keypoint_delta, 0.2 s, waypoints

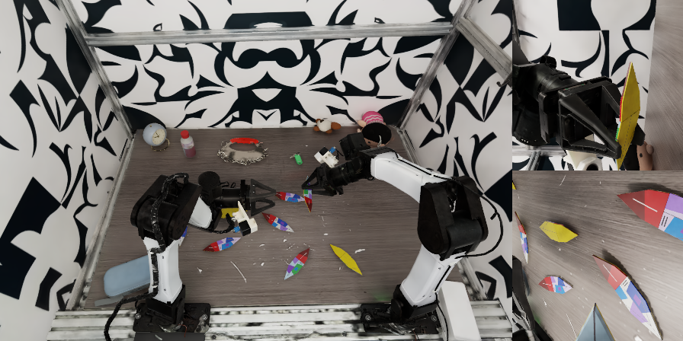R 156 751 494, -77 64 4, 64 77 3, 32. L 36 733 446, 100 1 -1, -1 100 -1, 57. Camera 882, -1 80 60, 100 1 0

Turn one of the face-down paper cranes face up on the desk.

R506508496543558490553530486 L501499500499507498501498499
